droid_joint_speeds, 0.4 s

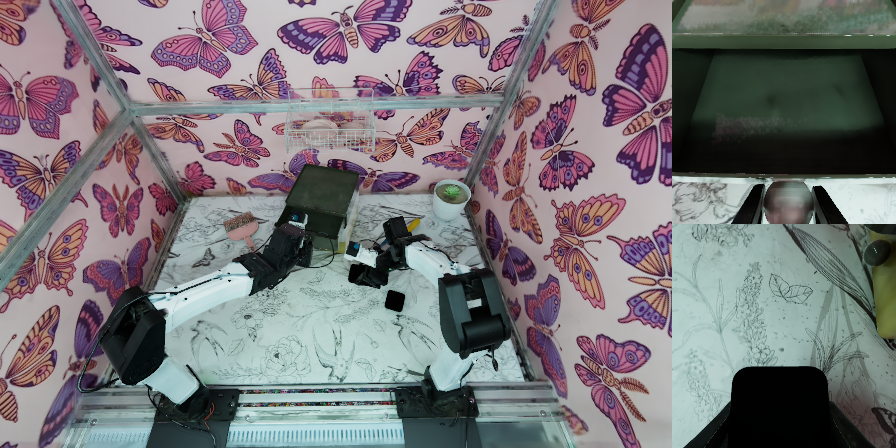R joints 13 97 62 -37 -36 -58, 325 -130 92, 11 63 -77, 97 -23 -4, 57. L joints -42 94 65 -9 -20 -14, 384 38 177, 78 -24 -58, -29 -96 0, 29. Camera -126 -66 895, 63 1 -78, -1 -100 -2

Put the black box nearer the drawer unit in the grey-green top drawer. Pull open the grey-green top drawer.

[0.02, -0.09, 0.01, 0.01, 0.04, 0.17, 0.42, -0.10, -0.22, -0.20, -0.06, -0.08, -0.07, 0.72]
